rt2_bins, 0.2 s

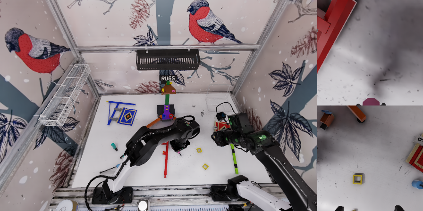R 224 -235 216, 52 19 -83, 28 -96 -4, 45. L 234 -52 37, -1 5 -100, 45 -89 -4, 14. Camera -126 65 876, 65 -1 -76, -2 -100 -1

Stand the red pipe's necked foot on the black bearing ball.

0 126 140 122 127 136 122 127 128 139 137 128 120 121 255
